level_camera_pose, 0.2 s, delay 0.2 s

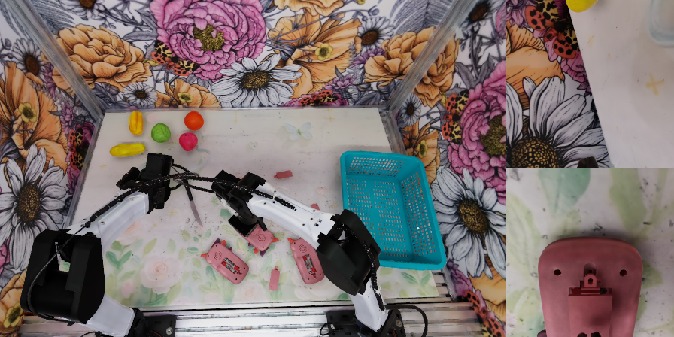R -2 793 238, 2 100 -1, 65 0 76, 3. L -374 733 349, -77 50 40, 43 86 -26, 0. Camera 843, 1 88 48, 100 -1 0
R499698309502600499565500576003 L406683337423550540543586474000

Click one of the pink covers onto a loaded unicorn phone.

R500701310501600499565500576003
